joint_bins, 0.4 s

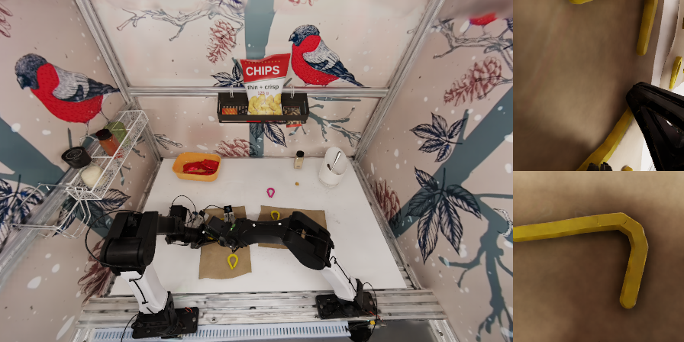R joints 63 128 89 -30 27 48, 298 91 17, 54 6 -84, 13 -99 1, 0. L joints -1 105 42 -20 56 -8, 272 157 20, 4 -82 -57, 3 -57 82, 0. Camera -112 35 858, 67 -7 -74, -8 -100 2

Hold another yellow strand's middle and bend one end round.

138 121 117 128 131 138 0 128 128 128 128 128 128 0
